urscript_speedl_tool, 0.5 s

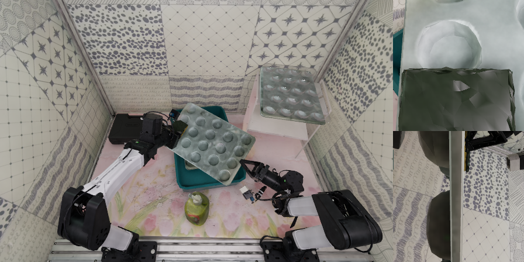R 190 684 400, -82 -10 56, -13 -93 -35, 4. L -89 649 534, 40 53 75, 83 13 -54, 51. Camera 884, 0 77 64, 100 0 0

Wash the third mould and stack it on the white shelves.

speedl(in_tool([0.001, 0.001, 0.000, -0.01, 0.01, -0.01]), a=5) # right
rq_move(255) # right
speedl(in_tool([-0.057, 0.063, -0.049, 0.01, 0.00, -0.02]), a=5) # left
rq_move(128) # left
